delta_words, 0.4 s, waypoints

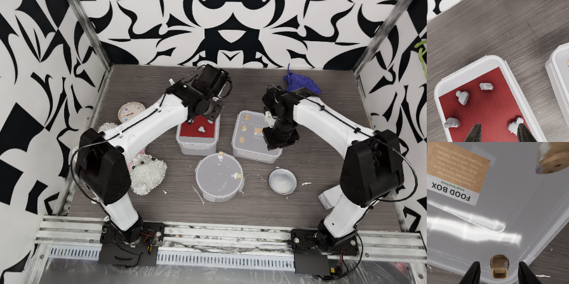R 203 750 383, 0 100 0, 97 0 24, 32. L -21 660 490, 12 82 56, 85 21 -48, 33. Camera 843, -1 88 47, 100 1 0

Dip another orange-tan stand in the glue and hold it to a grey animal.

R open 1 L left 11 down 28 away 50 tipnear 18 cw 12 tipright 1 open 1
